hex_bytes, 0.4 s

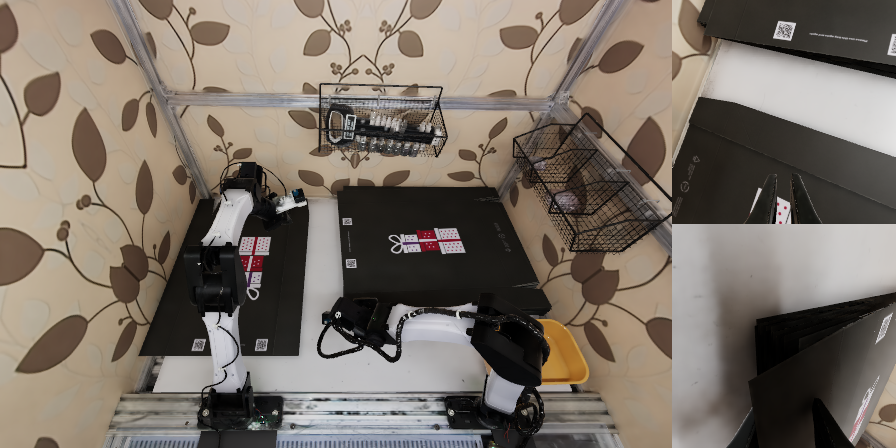R 84 837 377, -1 76 65, -3 -65 76, 33. L -144 722 617, 48 82 33, 31 19 -93, 9. Camera 885, 1 77 64, 100 -1 0

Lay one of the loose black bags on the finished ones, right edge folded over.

7F28B475579D7F67AEEA9800800800800800800E98
